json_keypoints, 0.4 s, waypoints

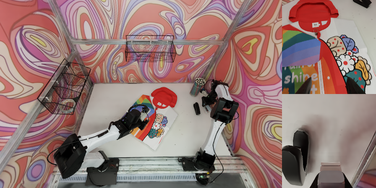R 429 -489 53, -1 3 -100, 17 -99 -4, 25. L 260 28 149, 56 -59 -58, -73 -69 0, 49. Camera -126 66 878, 64 -1 -77, -1 -100 0
{"right": {"points": [430.6, -492.7, 173.0, 425.2, -466.2, 53.9, 432.7, -511.0, 52.3]}, "left": {"points": [192.3, 98.6, 218.4, 235.0, 4.0, 149.2, 285.0, 51.3, 149.5]}}

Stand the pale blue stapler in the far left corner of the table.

{"right": {"points": [414.6, -449.5, 220.7, 410.6, -430.7, 100.9, 412.0, -465.9, 100.5]}, "left": {"points": [197.8, 62.8, 218.1, 243.7, -32.9, 152.6, 292.3, 14.8, 152.4]}}
